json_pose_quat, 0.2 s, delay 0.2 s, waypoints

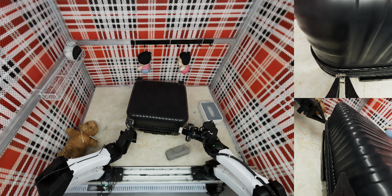R 224 -128 166, 50 82 -26, 79 -32 52, 0. L 252 154 110, 87 -20 -45, -23 -97 0, 8. Camera -121 55 878, 64 0 -77, -1 -100 -1
{"right": {"position": [0.224, -0.128, 0.166], "rotation": [0.134, -0.555, -0.569, -0.591], "gripper": 0.000}, "left": {"position": [0.252, 0.154, 0.110], "rotation": [0.061, 0.846, -0.097, 0.520], "gripper": 0.008}}

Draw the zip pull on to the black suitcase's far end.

{"right": {"position": [0.253, -0.162, 0.171], "rotation": [0.118, -0.516, -0.628, -0.571]}, "left": {"position": [0.225, 0.146, 0.097], "rotation": [-0.005, 0.859, -0.079, 0.505], "gripper": 0.000}}
